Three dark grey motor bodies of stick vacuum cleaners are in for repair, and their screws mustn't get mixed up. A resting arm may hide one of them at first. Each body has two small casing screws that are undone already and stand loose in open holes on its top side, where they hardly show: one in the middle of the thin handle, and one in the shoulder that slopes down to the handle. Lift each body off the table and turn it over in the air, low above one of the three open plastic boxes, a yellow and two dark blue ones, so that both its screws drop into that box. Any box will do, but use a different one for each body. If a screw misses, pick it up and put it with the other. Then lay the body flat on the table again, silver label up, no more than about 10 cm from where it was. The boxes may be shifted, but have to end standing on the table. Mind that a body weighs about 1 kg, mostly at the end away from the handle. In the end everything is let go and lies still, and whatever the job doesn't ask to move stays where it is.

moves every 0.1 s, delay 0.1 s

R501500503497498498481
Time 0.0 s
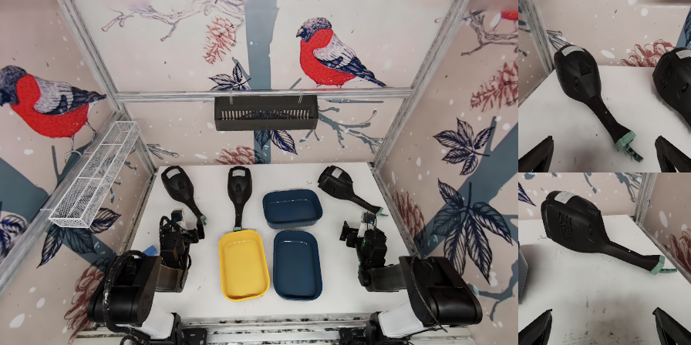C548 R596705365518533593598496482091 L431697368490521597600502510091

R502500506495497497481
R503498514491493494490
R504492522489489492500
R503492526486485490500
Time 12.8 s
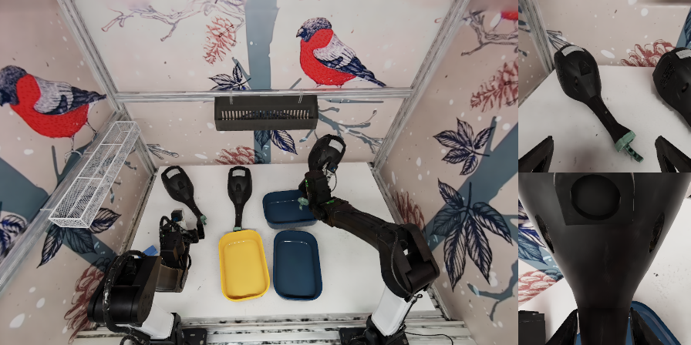C548 R552680402513540591583545468045 L431697368490521597600502510091

R502503507527532515490
R502504504526531515490
R502504502526531515490
R502503501525531515490
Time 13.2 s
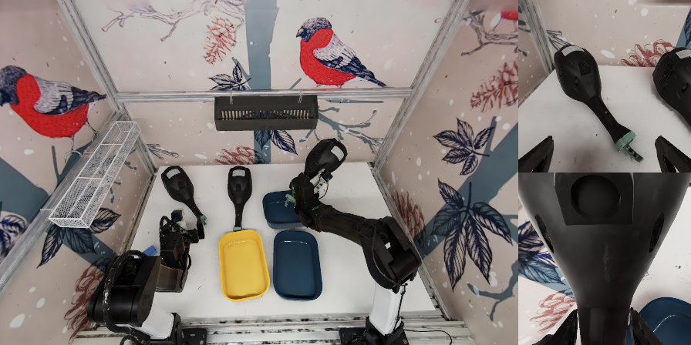C548 R546681404522527594567566466045 L431697368490521597600502510091

R502503500524530515490
R503502499522528513490
R506503497518526510490
R508508495513524506490
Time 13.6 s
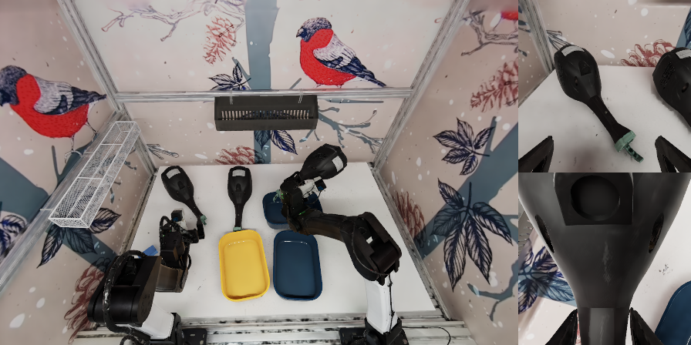C548 R540680405532513594547584472045 L431697368490521597600502510091

R509515494509522503490
R507523494505520501490
R505530494501517497490
R502535494498515496490
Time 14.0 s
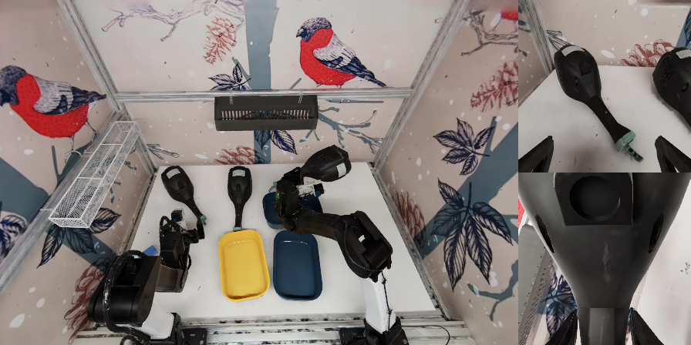C548 R540674405543503590529594483045 L431697368490521597600502510091

R498539495496513495490
R498540495493511492490
R499541496490509489490
R500544496487507486490
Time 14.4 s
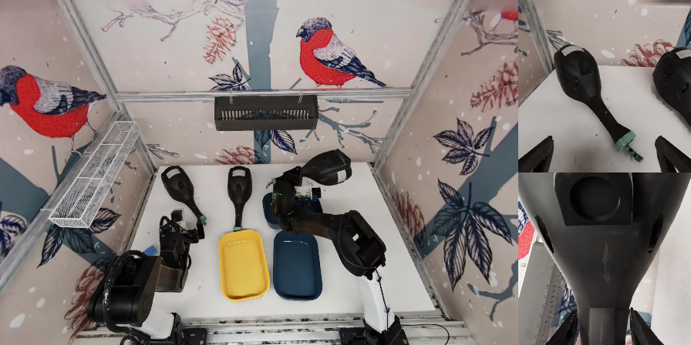C548 R540672405549500587518598490045 L431697368490521597600502510091

R501544498486506484490
R500545499485505483490
R499546499485505483490
R499545499484504483490
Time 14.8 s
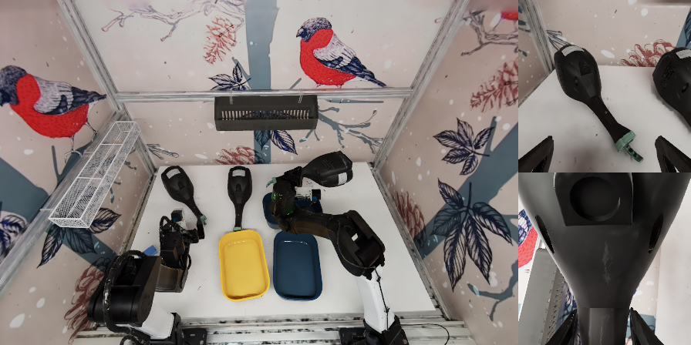C548 R541672404552499585516598491045 L431697368490521597600502510091

R498538499486502484490
R498525499489501487490
R500513499492500490490
R502506499495501494490
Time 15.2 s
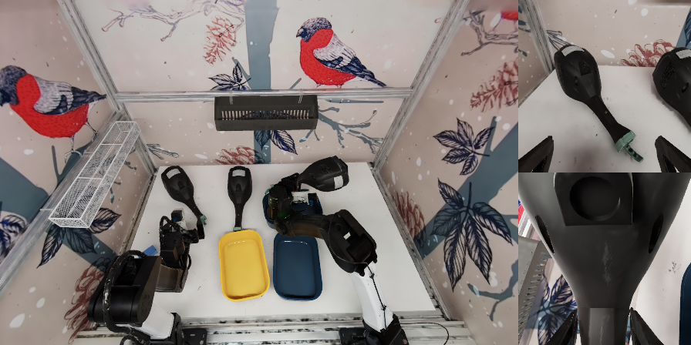C548 R539682404553502585526595482045 L431697368490521597600502510091

R503503499497501496490
R503502499
R503502499
R502502499
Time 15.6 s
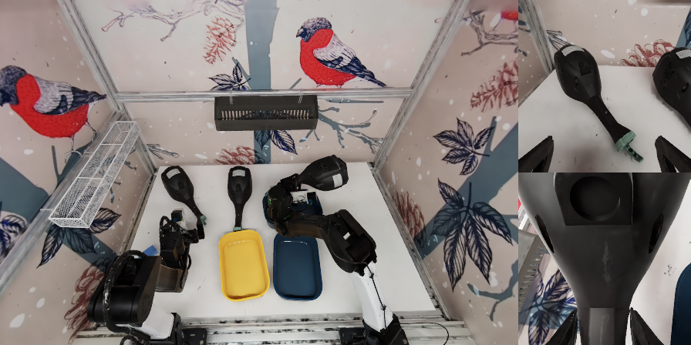C548 R539682404553503585530593478045 L431697368490521597600502510091

R502501499
R502502499
R502502499
R502501500
R502501500
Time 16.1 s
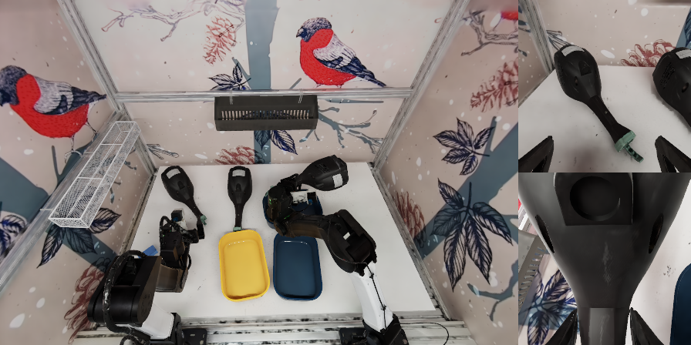C548 R540682404554503584531593478045 L431697368490521597600502510091

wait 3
R501501500503501504490
R501500500505502507490
R502498500510503513490
R503496500514504517490
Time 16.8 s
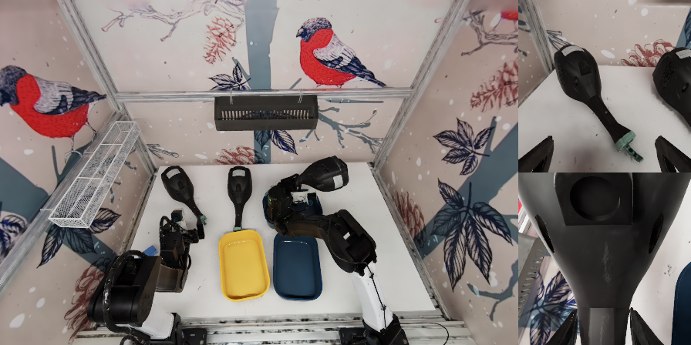C548 R540682404554502584527594480045 L431697368490521597600502510091

R503494500518505521490
R503491500520505523490
R503487501520504523490
R502484501520503522490
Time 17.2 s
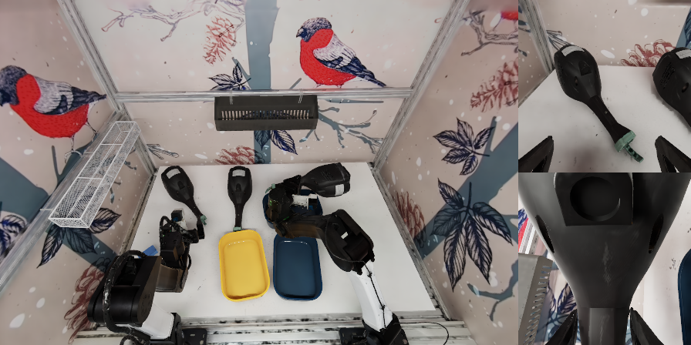C548 R541683403558501581511599492045 L431697368490521597600502510091

R500483502518502519490
R498485503515501515490
R497488505511499511490
R495491506508498508490
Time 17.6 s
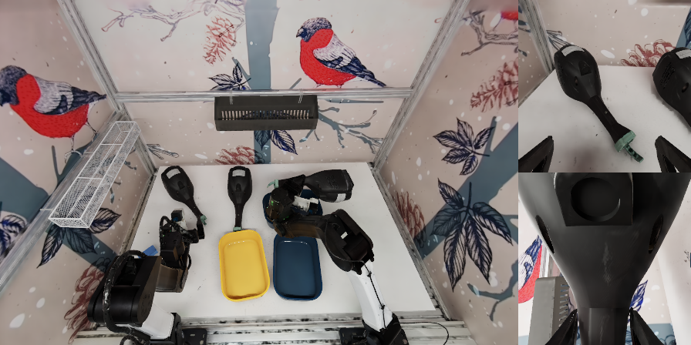C548 R544679401564498577493599509045 L431697368490521597600502510091

R494494507506497505490
R492494508505496504490
R492495508504495503490
R491496509503494502490
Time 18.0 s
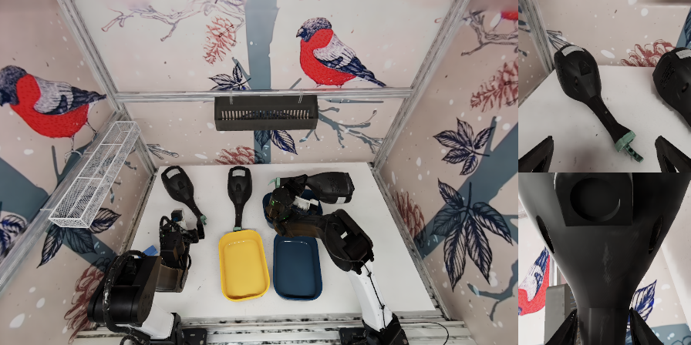C548 R545678400566497575486598516045 L431697368490521597600502510091

R491496509503494501490
R490495509503494501490
R490495509503494501490
R490496509502494501490
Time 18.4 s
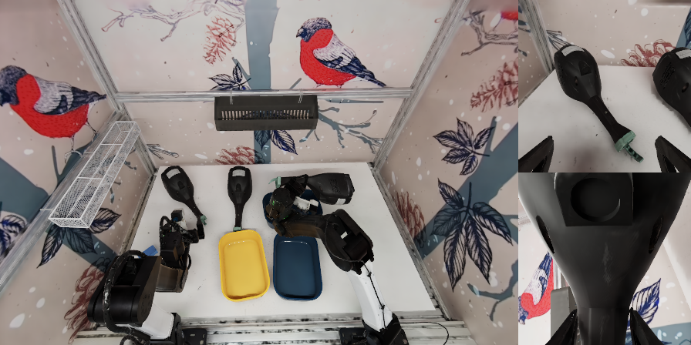C548 R545677400567497574482596520045 L431697368490521597600502510091

R491496510502494501490
R490495510502494500490
R490495510502493500490
R489494510503493500490
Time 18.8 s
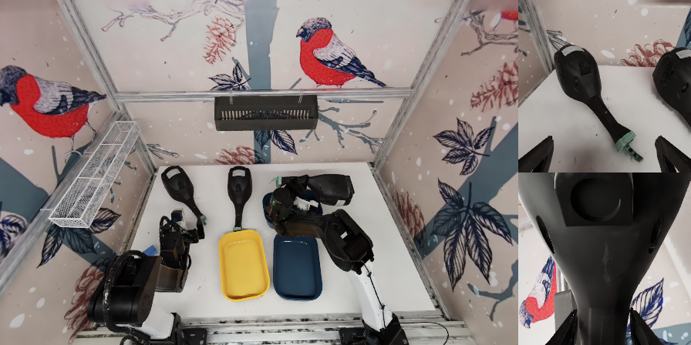C548 R546677399568497573479595523045 L431697368490521597600502510091

R489494510503493500490
R490494510503493500490
R490495510502493500490
R489495511502493500490
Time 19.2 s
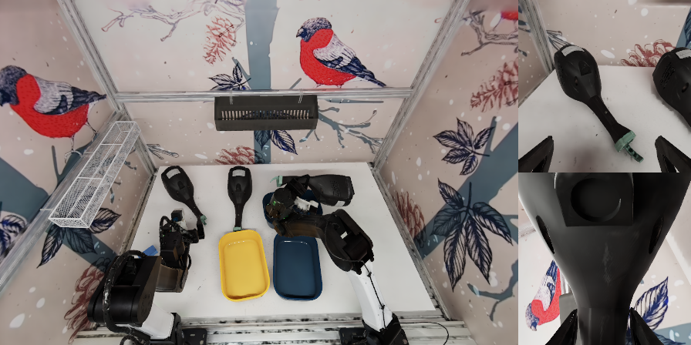C548 R546676399569497572477594526045 L431697368490521597600502510091

R489494511502493500490
R488494511502492500490
R488493511502492500490
R488493511503492500490
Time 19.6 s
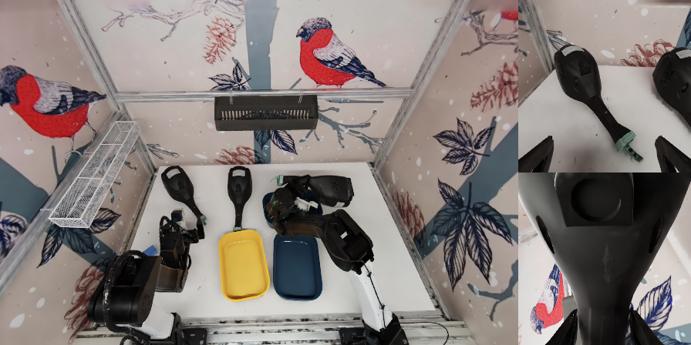C548 R546676399570497572474592529045 L431697368490521597600502510091

R489492511502492499490
R489491511503492499490
R489491511503492500490
R489491510503492500490
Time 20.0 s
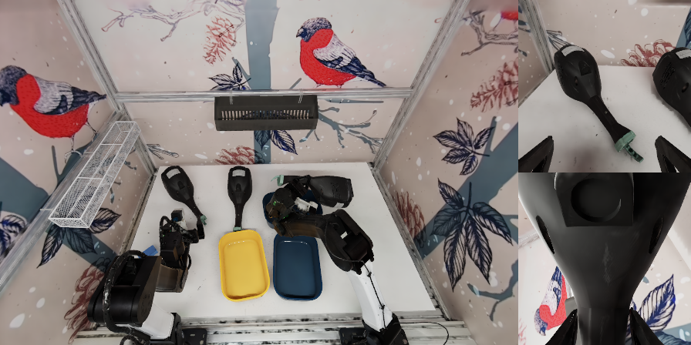C548 R547676398570497571472591531045 L431697368490521597600502510091

R489491511503492500490
R489490511503492500490
R489489511504492500490
R489488511504492500490
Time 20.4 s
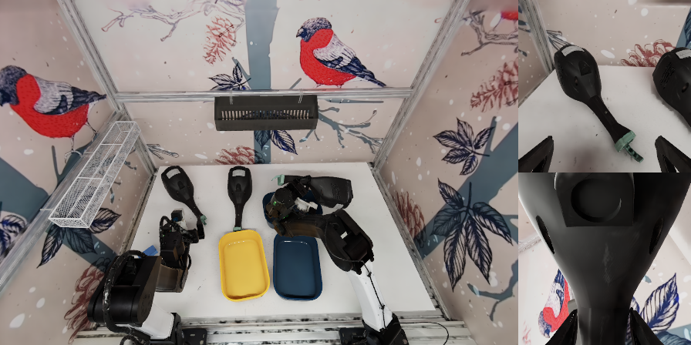C548 R547675398571497571470589534045 L431697368490521597600502510091

R489487510505492501490
R489487511505492501490
R489486511506492502490
R489484511507492503490
